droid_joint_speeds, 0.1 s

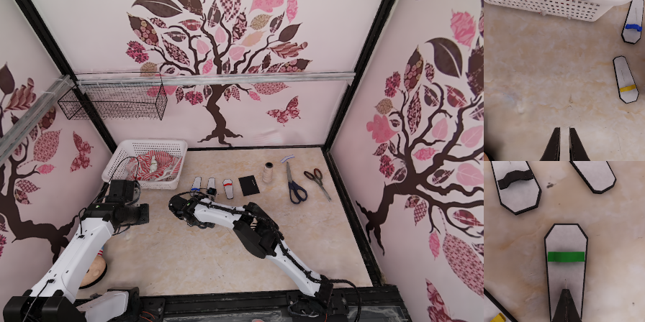R joints 58 141 115 -58 29 77, 331 70 20, 46 -19 -87, -36 -93 1, 0. L joints -3 67 53 -50 -3 -7, 276 301 151, 45 3 -89, 8 -100 0, 12. Camera -128 -49 894, 66 -3 -75, -4 -100 0

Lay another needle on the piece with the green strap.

[0.01, 0.10, 0.23, -0.22, -0.07, 0.09, 0.83, 0.00, 0.00, 0.00, 0.00, 0.00, 0.00, 0.87]
